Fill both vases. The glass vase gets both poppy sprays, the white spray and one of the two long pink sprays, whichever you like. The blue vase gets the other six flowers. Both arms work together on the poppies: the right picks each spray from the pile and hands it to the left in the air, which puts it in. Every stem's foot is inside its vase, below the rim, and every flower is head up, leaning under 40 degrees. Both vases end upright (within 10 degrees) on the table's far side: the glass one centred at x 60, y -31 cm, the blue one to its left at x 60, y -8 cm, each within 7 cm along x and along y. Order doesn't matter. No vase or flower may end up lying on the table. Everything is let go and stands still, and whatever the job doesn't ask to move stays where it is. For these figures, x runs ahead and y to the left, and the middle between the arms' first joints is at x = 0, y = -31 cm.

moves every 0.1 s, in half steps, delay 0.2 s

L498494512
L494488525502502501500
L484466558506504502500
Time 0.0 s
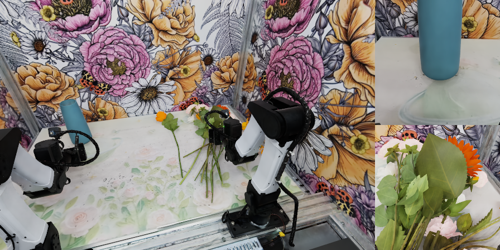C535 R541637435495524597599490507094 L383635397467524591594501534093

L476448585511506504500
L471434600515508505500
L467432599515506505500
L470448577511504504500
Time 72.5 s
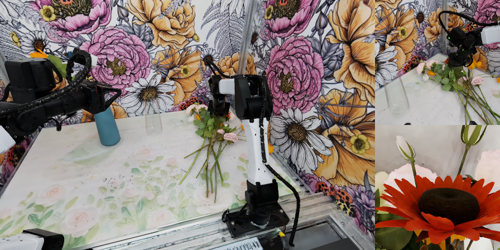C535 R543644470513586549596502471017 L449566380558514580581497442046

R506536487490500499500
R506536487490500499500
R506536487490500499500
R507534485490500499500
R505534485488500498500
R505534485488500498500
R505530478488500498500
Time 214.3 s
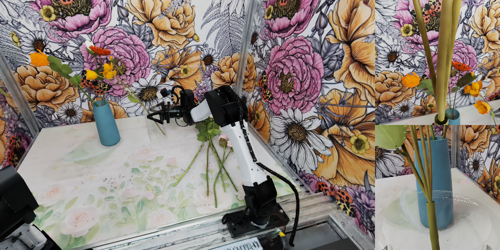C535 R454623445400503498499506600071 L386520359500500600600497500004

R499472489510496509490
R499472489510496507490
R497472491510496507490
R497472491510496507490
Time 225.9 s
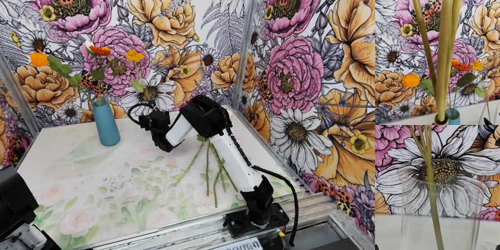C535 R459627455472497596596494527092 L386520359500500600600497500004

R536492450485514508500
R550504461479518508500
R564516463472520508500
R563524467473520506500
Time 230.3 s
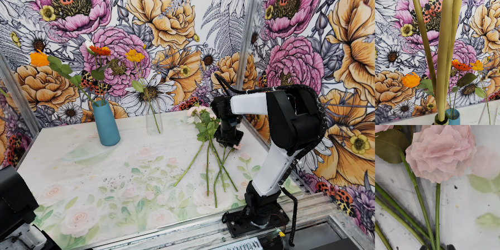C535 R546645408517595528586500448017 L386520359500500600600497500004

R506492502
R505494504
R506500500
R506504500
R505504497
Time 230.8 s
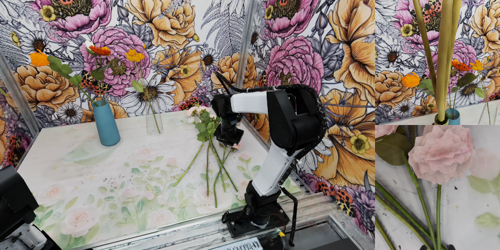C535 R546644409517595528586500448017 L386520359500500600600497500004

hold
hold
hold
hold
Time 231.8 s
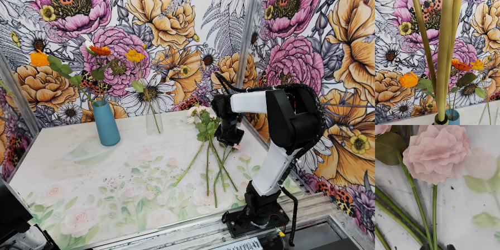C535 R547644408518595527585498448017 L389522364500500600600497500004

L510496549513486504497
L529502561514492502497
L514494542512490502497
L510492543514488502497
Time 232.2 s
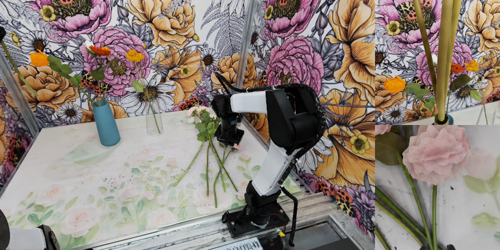C535 R547644408518595527585498448017 L396526374503499600600498497004

L515490546514490502497
L533502563513498500497
L522500551511496499497
L517502553511496499497
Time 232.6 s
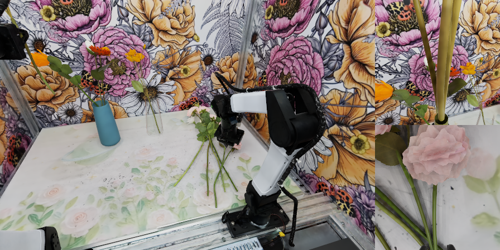C535 R547644408518595527585498448017 L403529382504497600600499496004

L525500556511498499497
L539502564513502498497
L531502556511502497497
L529506557511500497497
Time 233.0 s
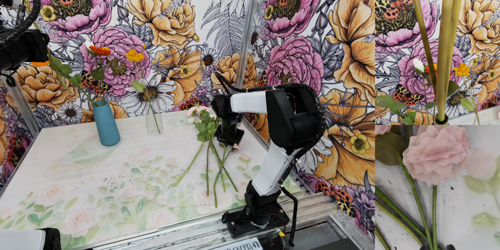C535 R547644408518595527585498448017 L409532390507496600600500493004

L530502558511500497497
L541504565511502497497
L534502554509502497497
L531506556509502499497
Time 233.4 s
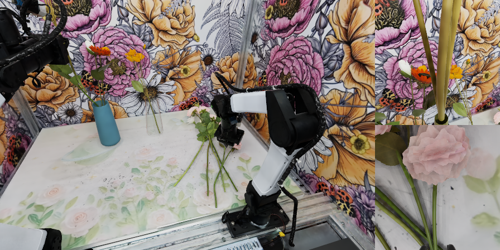C535 R547644408518595527585498448017 L416536400510495599599499490004

L533506556509502497497
L545508564511504497497
L535508555509502497497
L535512557507502498497
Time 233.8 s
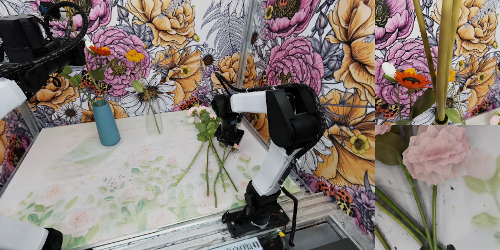C535 R547644408518595527585498448017 L423540409513494599599499486004

L534510559509502497497
L545510566509504497497
L536502553509504497497
L536496553509504497497
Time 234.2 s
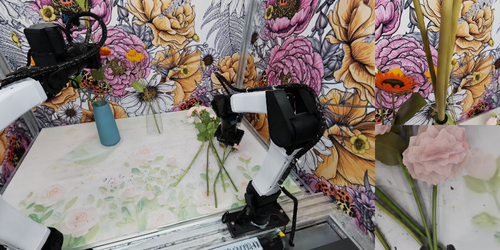C535 R547644408518595527585498448017 L430546418516494598599499484004

L537484551514504496497
L544480560516504495497
L537484549514504496497
L538492554511504497497
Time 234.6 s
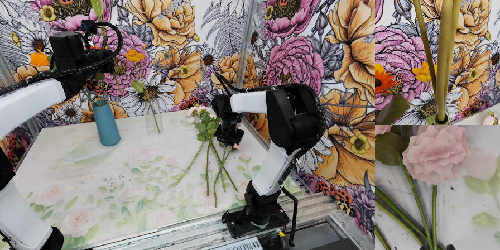C535 R547644408518595527585498448017 L436552427519496598598499480004

L539494556511504497497
L544492562514504496497
L539492550512504495497
L533496544509502497497
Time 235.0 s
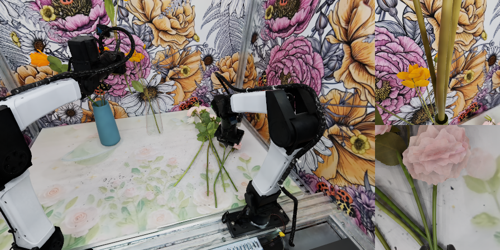C535 R547644408518595527585498448017 L443556436522495597597499477004

L526488537509502497497
L525480535512502495497
L524484532509502497497
L521488527508502496497
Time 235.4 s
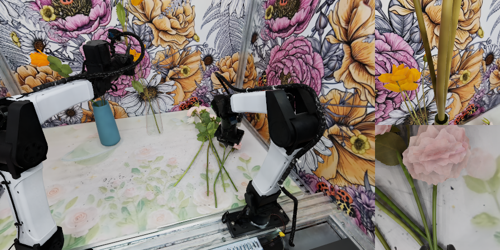C535 R547644408518595527585498448017 L448559444525494597597499475004

L516490522508502496497
L513490519508500496497
L513488519508500496497
L515486519508502496497
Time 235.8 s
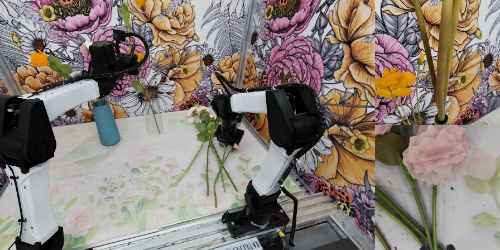C535 R547644408518595527585498448017 L451561447526494596597499474004

L515486519507502498497
L514488517505502497497
L511488512505502497497
L510488509
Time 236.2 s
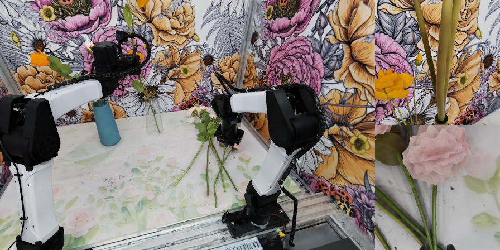C535 R547644408518595527585498448017 L452561449526493596597499474004

L508490507
L508490507
L508490507
L508490507
L506492506
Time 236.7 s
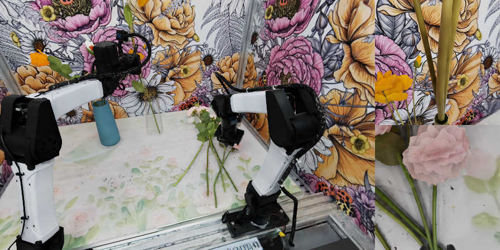C535 R547644408518595527585498448017 L452561450526493596597499474004

L503496503
L502496501
L500496500
L500496500
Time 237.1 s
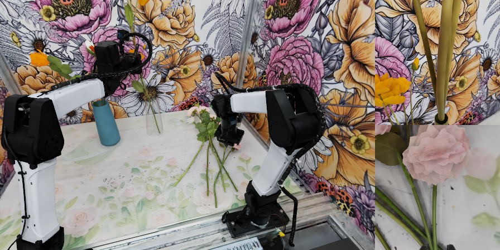C535 R547644408518595527585498448017 L453560451526492596596499473004

hold
hold
hold
hold
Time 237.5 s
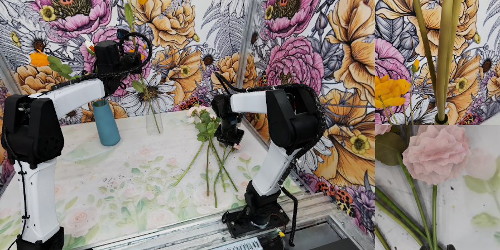C535 R547644408518595527585498448017 L453560451526491596596499473004

hold
R500506508504500501500 L502500501503498499497
R497512516506498502500 L504500501
R502528521506498502500 L508512502504498499497
R506546521506498500500 L508526507504498499497
R512560516 L509552513
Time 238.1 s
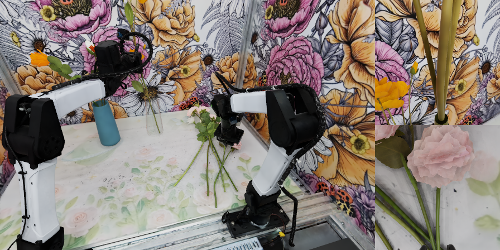C535 R546644410517594529586500448017 L454559451527489596596499473004

R512566516 L507580519
R512558516500500500500 L506602527491498503497
R510554516 L507606531486498504497
R509546511498500499500 L508602534484498505497
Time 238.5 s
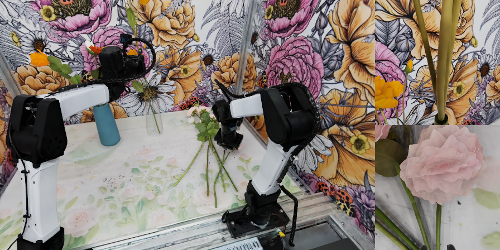C535 R548652412518594530586500448017 L456564452527486595596499473004

R506542506 L510598535483498507497
R506532502 L509578526486498506497
R506526495496500501500 L509576526483496507497
R507524492494500500500 L508572528482496509497
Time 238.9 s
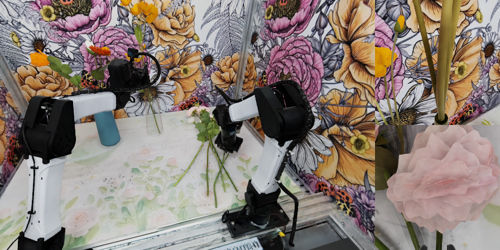C535 R549658414518594530585500448017 L458579457527494596596499473004

R505522491492500500500 L505558525485496508497
R505520489492498500500 L503574524480498511497
R504518489494498500500 L502588521477498512497
R503516490 L501578517479498512497
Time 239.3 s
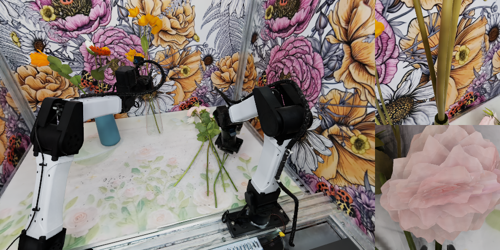C535 R549659414518594530585500448017 L460588461527501596596499473004

R503516490 L498576514479498512497
R503514490 L497566510479498512497
R501512490 L495558509482498511497
R500510494 L494550506484498512497
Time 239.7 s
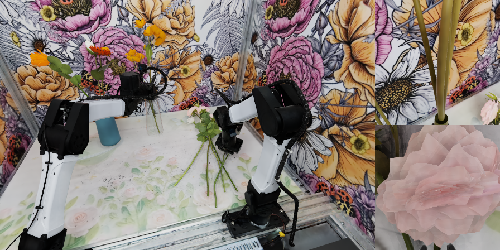C535 R550660414519594530585500448017 L461599464526510596596499473004

R499506496 L494550505484498510497
L493548502486498510497
L493544502486498510497
L493542502486498510497
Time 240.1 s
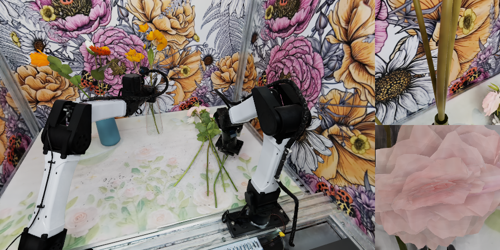C535 R550661413518594528586499448017 L461603465526515595596500473004

L493542502487498509497
L491534501489498509497
L491534501491498508497
L493532502491498508497
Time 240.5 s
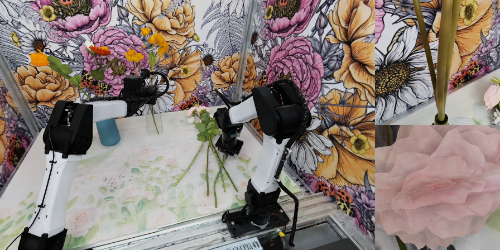C535 R550661413518594528586499448017 L461607465526519595596501473004

L493528502493498508497
L491524501494498506497
L491520501494498506497
L492516500494498506497
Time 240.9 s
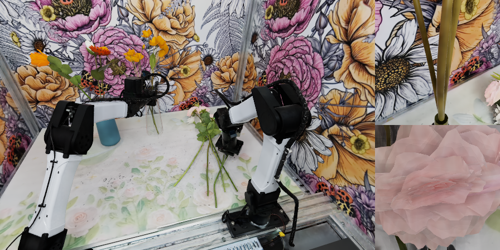C535 R550661413518594528586499448017 L461609465526520594596501473004

L494516500494498506497
L492516500494498506497
L494516500496498505497
L496514501
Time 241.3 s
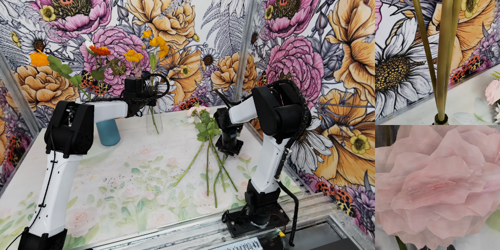C535 R550661413518594528586499448017 L461609465526521594596501474004

L498510499
L498508499
L498506499
L498506499
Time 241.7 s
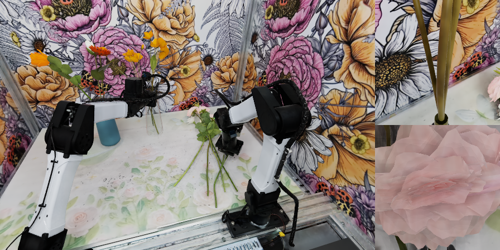C535 R550661413518594528586499448017 L461610465525522594597503474004

L501506498
L501506498
L501506498
L498506499
L498506499
L498506499
L501504498
L501506498
R500500500500500500483 L501506498
R500500500500500500483 L498506499
R500500500500500500495 L499506497
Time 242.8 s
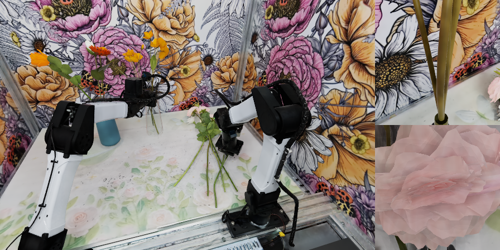C535 R550661413518594528586499448011 L461610465525522594597503474004

L501506498
L501506498
L498506499
L498506499
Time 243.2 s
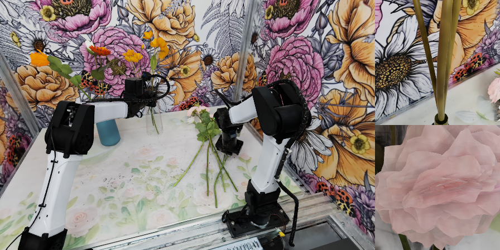C535 R550661413518594528586499449003 L461610466525521594597503474004

L501506498
L501506498
L501506498
L498506499
L501506498
L501506498
L501504498
L498504499
L498506499
L500504500
L501506498
L500504500
L498506499497500501540
L500504500497500501540
L503504499496502501529
hold
L493500502
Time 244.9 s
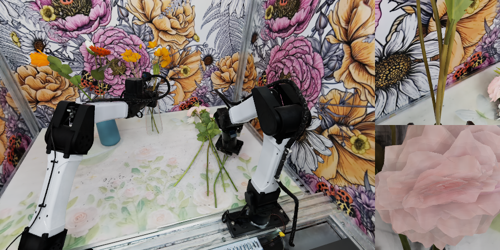C535 R550661413518594528586499448003 L461611465525522594596503474042

L493500502
L493500502
L493500502
L493500502
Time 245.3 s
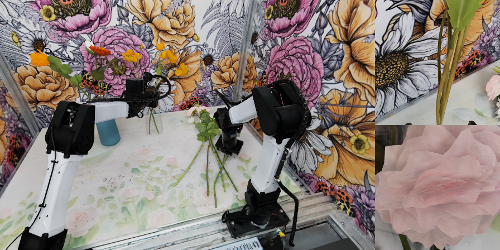C535 R550661413518594528586499448003 L462611465525523594596504473044

L495498503
L495498503
L495498503
L495494496
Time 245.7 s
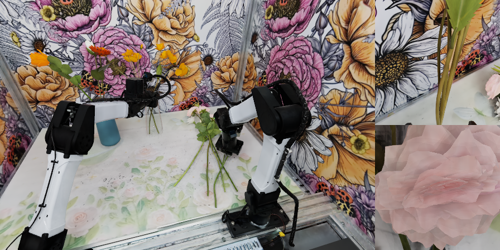C535 R550661413518594528586499448003 L462611465526524594596504473044

L493488489503498499500
L490478472
L486468456
L486462450
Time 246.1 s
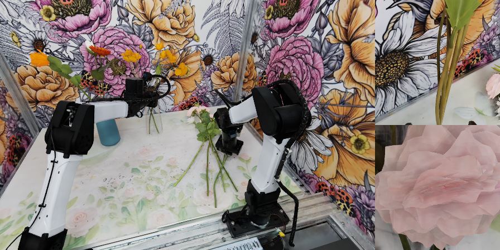C535 R550661413518594528586499448003 L461611464525524594596504473044

L491454455507498498500
L493448462511498497500
L495444469513498498500
L498442474513500498500
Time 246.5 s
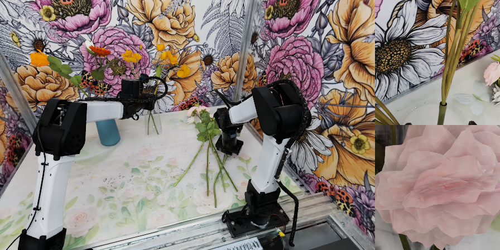C535 R550661413518594528586499448003 L458612458525528593596503473045

L501440484516500496500
L501440484516500496500
L501438482516500496500
L501436477516500496500
